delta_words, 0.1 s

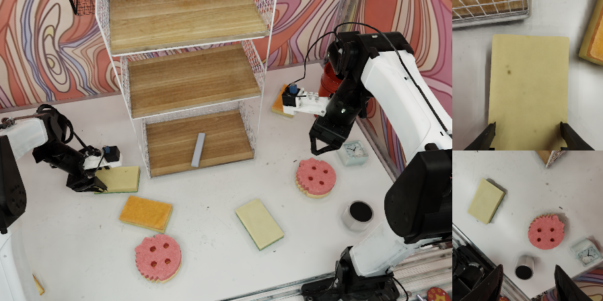R 200 577 447, -18 98 2, 47 6 88, 54. L -328 775 472, 49 87 4, 9 0 -100, 58. Camera 789, 0 81 59, 100 1 0

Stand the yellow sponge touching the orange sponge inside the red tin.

R left 39 up 14 near 22 tipnear 4 cw 9 tipleft 13 open 1 L up 16 near 4 tipnear 1 tipleft 1 close 41
